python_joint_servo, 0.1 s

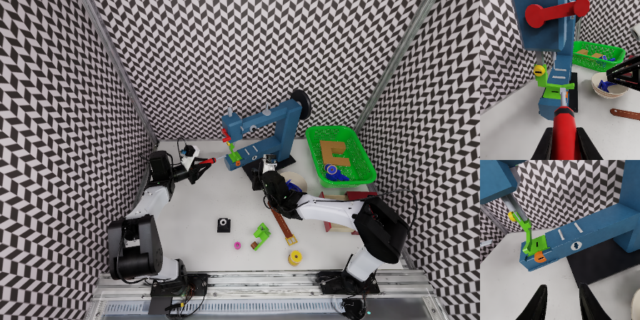R joints 49 96 56 20 30 27, 379 4 193, 90 28 -32, 21 -94 -26, 36. L joints 8 84 50 9 61 23, 389 211 236, 56 -80 -21, -82 -57 0, 22. Camera -120 72 884, 63 1 -78, -1 -100 -2
right.servo_j([0.858, 1.683, 0.974, 0.350, 0.517, 0.464])
right.gripper.move(0.036)
left.servo_j([0.137, 1.464, 0.879, 0.150, 1.064, 0.401])
left.gripper.move(0.022)

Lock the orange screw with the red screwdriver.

right.servo_j([0.835, 1.623, 0.973, 0.122, 0.561, 0.709])
left.servo_j([0.046, 1.330, 0.903, -0.277, 0.850, 0.516])
left.gripper.move(0.000)
